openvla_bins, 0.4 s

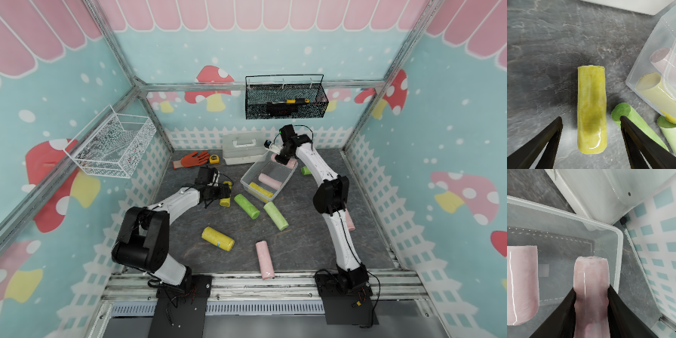R 144 -58 918, -17 21 96, 48 -83 26, 37. L -156 120 841, 27 17 95, 95 -18 -24, 78. Camera 797, 0 -62 -78

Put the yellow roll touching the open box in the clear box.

127 147 156 136 134 135 65 132 133 147 129 128 128 212
